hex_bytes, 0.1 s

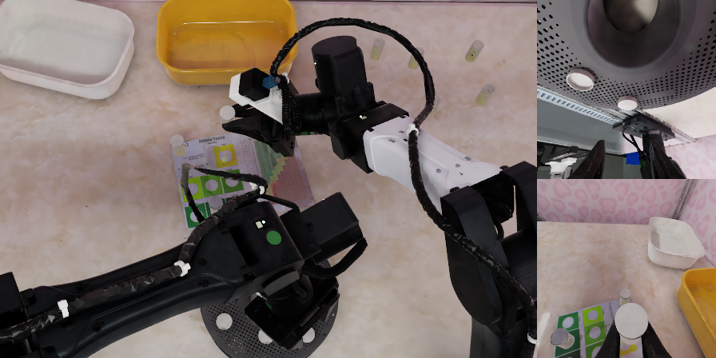R -37 736 400, -92 36 12, 9 -9 99, 19. L 67 751 104, 31 90 -29, 70 -1 72, 42. Camera 877, 2 92 38, 100 -2 0

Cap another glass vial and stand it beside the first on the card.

7BB85C88986D7F67DAFFF8008008008008008008B0
